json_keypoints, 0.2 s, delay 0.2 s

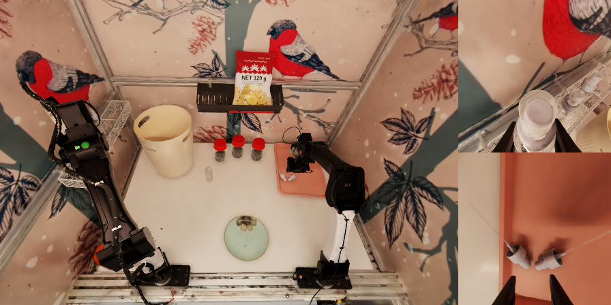R 468 -259 75, 22 13 -97, 5 -99 -13, 34. L 293 551 472, 53 75 -40, 82 -58 0, 34. Camera -153 78 916, 66 -1 -75, 1 -100 3
{"right": {"points": [441.4, -274.7, 191.1, 466.7, -232.0, 78.6, 469.3, -285.1, 71.8]}, "left": {"points": [229.3, 461.8, 519.8, 315.1, 535.7, 471.9, 270.7, 567.2, 471.8]}}

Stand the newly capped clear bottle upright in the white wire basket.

{"right": {"points": [448.9, -284.9, 184.0, 458.0, -221.3, 79.3, 479.3, -267.7, 66.2]}, "left": {"points": [238.1, 472.3, 468.5, 315.4, 553.8, 423.0, 287.8, 573.1, 423.2]}}
